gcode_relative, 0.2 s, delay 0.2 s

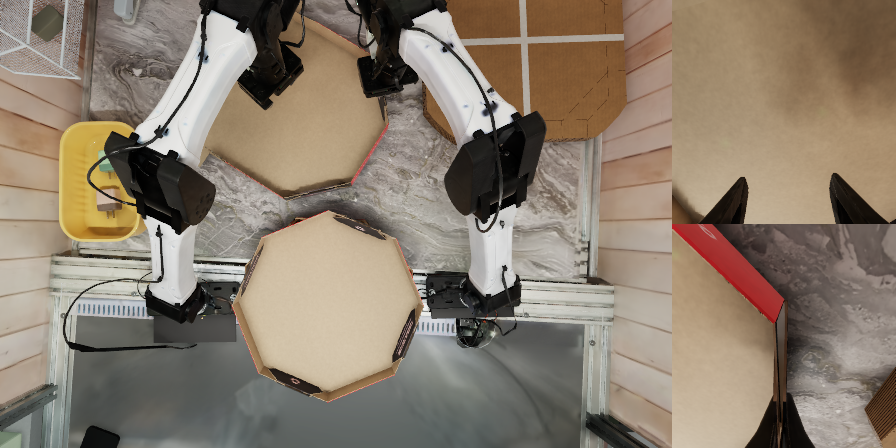R 428 -111 48, -2 2 -100, 19 -98 -3, 5. L 419 99 80, -2 0 -100, 71 -70 -1, 58. Camera 139 -13 739, 2 0 -100, -3 -100 0

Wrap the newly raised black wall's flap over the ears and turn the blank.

T1 G91 G1 X4.3 Y1.8 Z-0.3 A0.2 B0.2 C1.1 S0.0
T2 G91 G1 X-0.1 Y-0.4 Z-0.2 A0.0 B0.0 C0.0 S59.6
